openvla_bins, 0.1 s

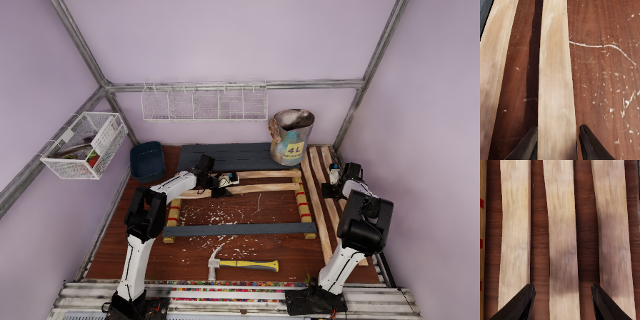R 410 144 962, 2 19 98, 100 -1 -2, 53. L -46 143 979, 70 38 61, 7 81 -58, 39. Camera 878, -2 -65 -76

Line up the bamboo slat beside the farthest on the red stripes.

128 128 128 128 128 128 157 128 128 128 128 128 127 0
